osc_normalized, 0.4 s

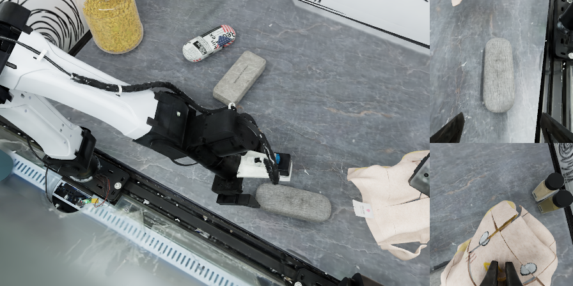R 232 -313 217, 55 -8 -83, -14 -99 0, 9. L 124 -58 102, 16 -66 -74, -97 -23 0, 85. Camera -91 -71 713, 38 19 -91, 47 -88 1

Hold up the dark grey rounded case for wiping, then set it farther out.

[0.000, 0.000, 0.000, 0.000, 0.000, 0.000, 1.00, 0.060, -0.157, -0.245, 0.007, 0.008, 0.016, -0.85]
